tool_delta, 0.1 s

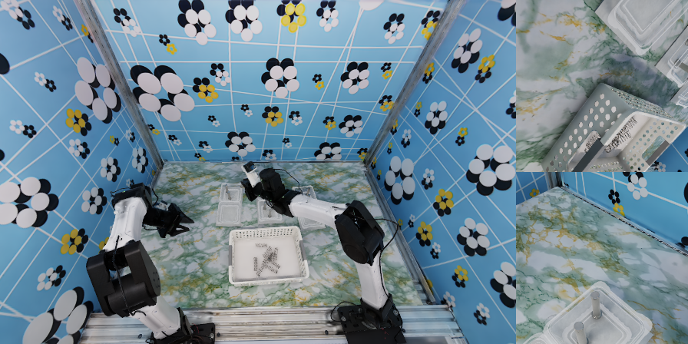R -50 700 559, -66 38 65, 71 2 71, 11. L -244 711 369, 61 77 19, 53 -57 63, 31. Camera 878, 1 75 66, 100 -1 0

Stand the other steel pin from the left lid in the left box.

R470508522497480500489 L505484476500510515500
